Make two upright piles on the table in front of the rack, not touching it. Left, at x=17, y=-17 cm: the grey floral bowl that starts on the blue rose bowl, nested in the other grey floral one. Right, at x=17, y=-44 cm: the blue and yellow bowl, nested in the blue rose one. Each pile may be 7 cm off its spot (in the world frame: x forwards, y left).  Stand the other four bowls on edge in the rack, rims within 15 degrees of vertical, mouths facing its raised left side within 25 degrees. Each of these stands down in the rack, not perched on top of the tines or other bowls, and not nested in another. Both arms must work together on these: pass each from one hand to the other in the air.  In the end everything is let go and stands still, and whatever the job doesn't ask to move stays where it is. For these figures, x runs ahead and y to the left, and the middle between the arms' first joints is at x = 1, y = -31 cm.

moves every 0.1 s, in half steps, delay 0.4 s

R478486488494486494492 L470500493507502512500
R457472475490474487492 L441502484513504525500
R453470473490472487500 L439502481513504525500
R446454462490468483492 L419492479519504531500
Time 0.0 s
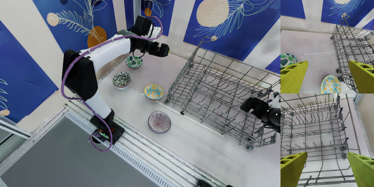C555 R624632312535580549576506436093 L522616397564560549573472438093

R448446454487466480492 L408486479524504535500
R457454461487470482500 L419490482520504532500
R456444463485468479494 L413490481520504537500
R455438464482466474494 L409492478522506543500
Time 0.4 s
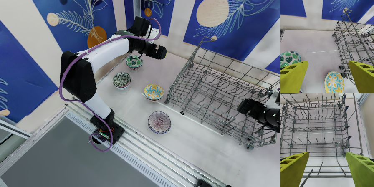C555 R617630310531581550584501445082 L516617395560563549573481435093

R463448471485474476500 L425494480517506536500
R458448477490474476495 L419488479520506537500
R452450480492474475495 L413486481521506541500
R435454493494470475495 L409484481523506545500
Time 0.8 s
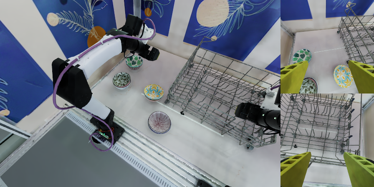C555 R609625307528583549592492461073 L505615393551567554574498432093

R428458504497470476500 L410482480523506545500
R444470504498478478500 L425482480520506540500
R447480509496480479500 L427484481519506538500
R445490517494480478500 L428486483519506538500
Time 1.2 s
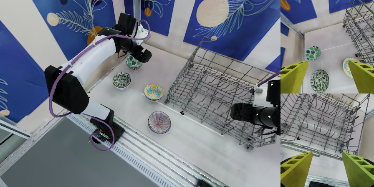C555 R598620307526582550596483479067 L494613391542569559571517431093

R439496523492478479500 L427484481520506540500
R436498525493478481500 L446490484513504529500
R437496524494478483500 L464494487507502519500
R435494524494476483500 L479500492502500511500
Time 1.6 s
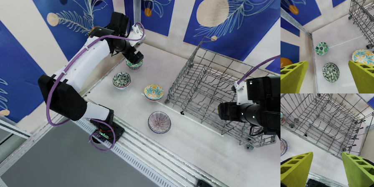C555 R585618310523581553597475496066 L485611390532569565564534431093

R460490515496484486500 L483500492502498508500
R460492515497484483500 L484500493501498506500
R454494517496482482500 L484498493501496506500
R437496524495476480500 L487498494
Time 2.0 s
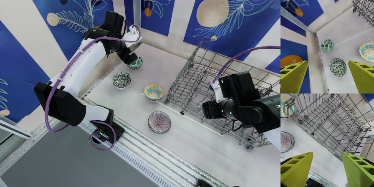C555 R571620314520583553594469513066 L480609389527569567559544432093

R427502526492472479500 L491496496
R430504524491472477500 L495498496
R435502521493472476500 L497500499
R434500522493472476500
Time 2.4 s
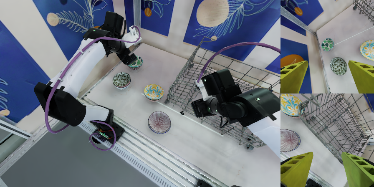C555 R561621318517583553591466525066 L479609388525569568558545432093

R435500524493470476500
R434500526493470476500
R436508530493468476500
R437512531492468475500
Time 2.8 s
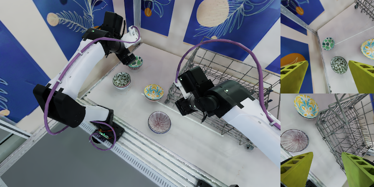C555 R547624322514585551583461541066 L478609388524569568558546433093

R445514529493470476500
R447522532492466475493
R451528535492464475493
R462526533491468477500
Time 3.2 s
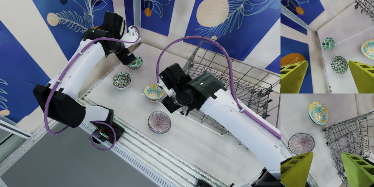C555 R533626328512586550572458555066 L478609388524569568558546433093

R464536536490464476493
R465544538488462477493
R471538529487466480500
R473548533487466480492
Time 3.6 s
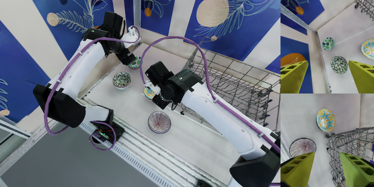C555 R524631334511586549558454567060 L478609388524569568558546433093

R479548531487468482492
R481546530488468484500
R482542528489472486492
R486534527491478489492
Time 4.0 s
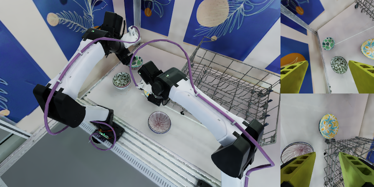C555 R519637340512587548543452577050 L478609388524569568558546433093

R489524528493484493500
R495522522494488494500
R498520515492490495500
R501522509491490494500
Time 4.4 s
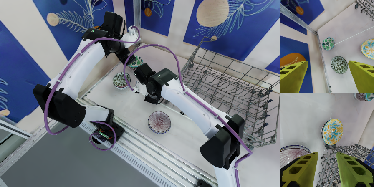C555 R514644344511588545528453584038 L478609388524569568558546433093

R499522510491490494500
R501524509491492494500
R502524508491492494500
R507520503491494494500
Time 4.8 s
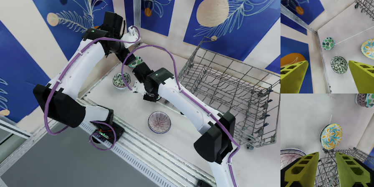C555 R513646348510588546524453585038 L478609388524569568558546433093

R509516499491496494500
R508512498492498495500
R507510496493498497500
R509512495492498495500
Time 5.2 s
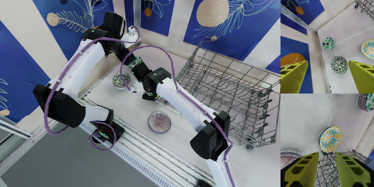C555 R511648350509588546520453586038 L478609388524569568558546433093

R509514495492498495500
R509512495493500497500
R508510498
R503504498
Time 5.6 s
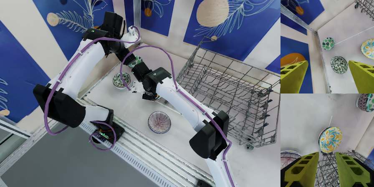C555 R511648350509588546519453586038 L478609388524569568558546433093

hold
hold
hold
hold
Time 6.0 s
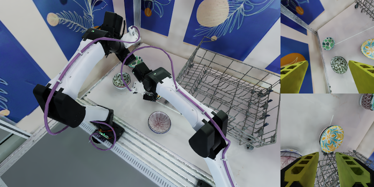C555 R513649350511590543519455588038 L478609388524569568558546433093

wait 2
R501510502497486502500
R507522503491472505500
R519534500489466505500
R529524501491466508500
R518482506503478512500
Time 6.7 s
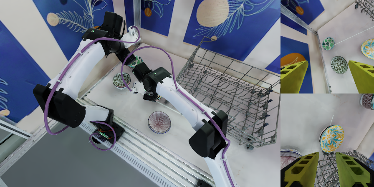C555 R513649350510590543518456588038 L478609388524569568558546433093

R499448510511486514500
R483442515518492515500
R483460515518496515500
R486476511515496512500
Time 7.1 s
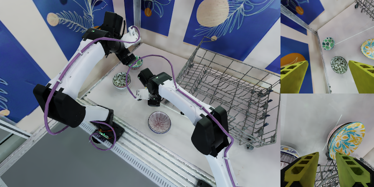C555 R519664347509595530505470595038 L478609388524569568558546433093

R490484506513498511500
R490480506512498509500
R493476507512498509500
R492472510512498509500
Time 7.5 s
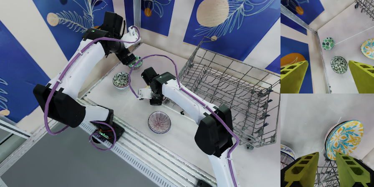C555 R519664349506594532504467594038 L478609388524569568558546433093

R494474509511498507500
R493478507510498508500
R494478506509498506500
R495478503509498506500
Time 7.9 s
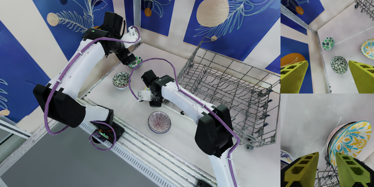C555 R519667349505594533504467594038 L478609388524569568558546433093

R494476501509498506500
R494476501509498506500
R494472501509498506500
R492470502509498506500
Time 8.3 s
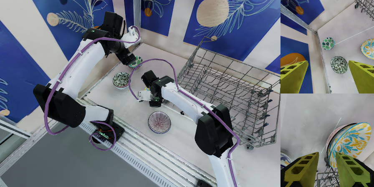C555 R518667350504594534504466594038 L478609388524569568558546433093

R495468503509498506500
R493466504508500505500
R496474505505500504500
R498488504
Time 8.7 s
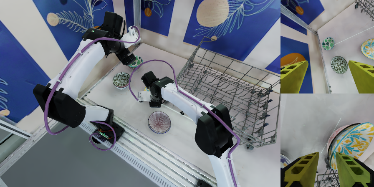C555 R518669349504594534503466594038 L478609388524569568558546433093

hold
hold
hold
R498502501500500500472
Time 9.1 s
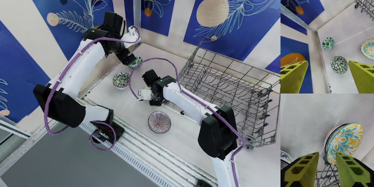C555 R518664350502593537504463593038 L478609388524569568558546433093

R498502501500500500472
R500504500500500500485
hold
hold
hold
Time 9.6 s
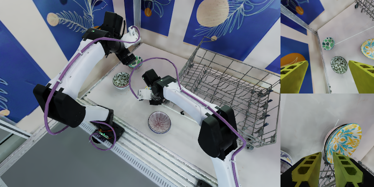C555 R518664350502593537504463593010 L478609388524569568558546433093

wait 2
R500504500500500500489
R500504500500500500489
hold
R502504499
R502504499
